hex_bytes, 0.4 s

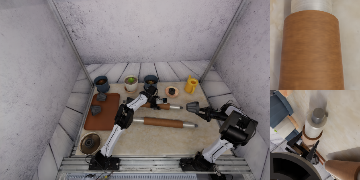R 435 808 449, -72 46 52, 0 75 -66, 27. L 175 884 563, 65 76 6, -15 20 -97, 60. Camera 924, -4 76 65, 100 5 0

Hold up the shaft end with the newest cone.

86C7AF80A8398047BDFFF8837D2740800800800C88
